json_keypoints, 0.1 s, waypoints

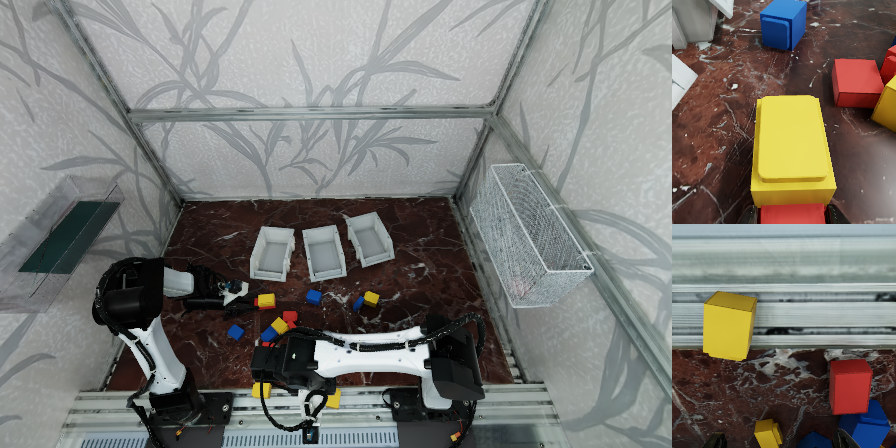R 35 -18 117, 2 -4 -100, 1 100 -4, 50. L 282 187 19, 9 -91 -40, -99 -10 0, 31. Camera -109 -68 886, 63 0 -78, -2 -100 -1
{"right": {"points": [32.2, -13.1, 236.5, 34.7, -52.3, 117.9, 35.6, 17.2, 115.3]}, "left": {"points": [270.7, 296.7, 66.9, 256.4, 184.9, 18.5, 307.1, 190.0, 18.6]}}

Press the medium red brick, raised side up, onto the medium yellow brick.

{"right": {"points": [36.4, 15.3, 212.8, 59.7, -18.1, 94.7, 58.9, 50.9, 95.3]}, "left": {"points": [269.5, 296.3, 66.7, 271.1, 185.9, 18.5, 291.0, 187.9, 18.6]}}
